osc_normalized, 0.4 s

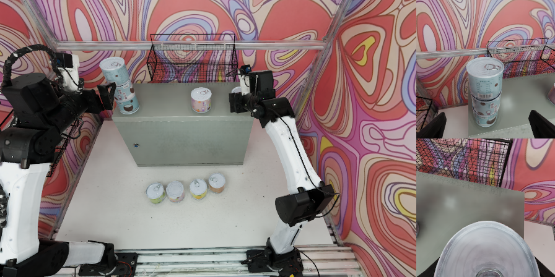R 475 -192 382, 83 19 -53, 23 -97 1, 74. L 365 245 530, 97 -17 -16, -17 -99 0, 93. Camera -119 -64 880, 63 -1 -78, -2 -100 -1

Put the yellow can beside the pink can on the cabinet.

[0.005, 0.002, -0.026, -0.006, 0.020, -0.002, -0.24, 0.000, 0.000, 0.000, 0.000, 0.000, 0.000, -0.99]
